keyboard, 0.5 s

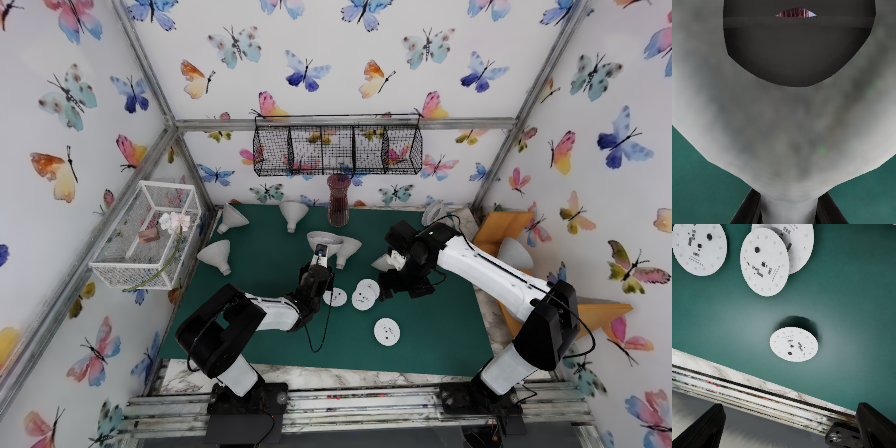R 175 715 369, -19 98 -6, 96 19 20, 91. L -42 758 510, 12 34 93, 98 11 -17, 33. Camera 885, 0 75 66, 100 -1 0

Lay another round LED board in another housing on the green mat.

R> a5 f33 s12 i4 q12 l2 L> a56 r3 w42 k7 q3 l3 x33
